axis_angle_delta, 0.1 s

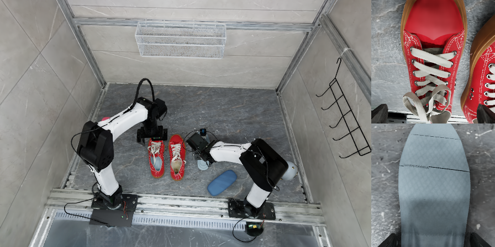R 269 -93 19, 48 -1 -88, 9 -99 6, 74. L 257 152 110, -15 -2 -99, 13 -99 0, 93. Camera -174 -27 938, 56 3 -83, 6 -100 0

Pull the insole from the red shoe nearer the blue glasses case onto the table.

right position: 0.1 0.1 0.4; rotation: 0.41 -0.91 0.04 0.2; gripper: 7.6
left position: -0.4 -0.1 -4.3; rotation: 0.33 0.61 0.72 0.7; gripper: 9.3
